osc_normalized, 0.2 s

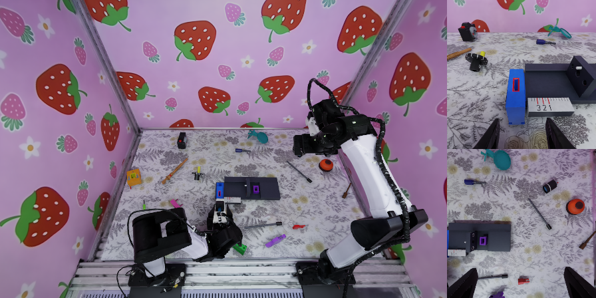R 349 -245 308, 45 1 -89, 0 -100 -1, 92. L 234 74 68, 96 -4 -27, -4 -100 1, 48. Camera -123 66 883, 64 0 -77, -1 -100 0

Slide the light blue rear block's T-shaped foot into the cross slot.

[0.000, 0.000, 0.000, 0.000, 0.000, 0.000, -1.00, -0.003, -0.042, -0.029, 0.007, 0.214, -0.040, -0.05]
